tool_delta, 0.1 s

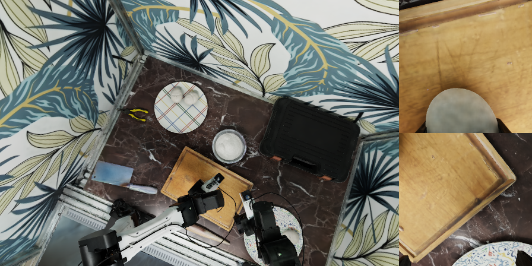R 190 790 -184, -10 97 21, 93 1 37, 90. L 37 862 -112, 31 94 18, 71 -10 -69, 55. Camera 909, 0 99 15, 100 0 0

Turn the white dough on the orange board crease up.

R483496505498483504501 L497493507511499505489
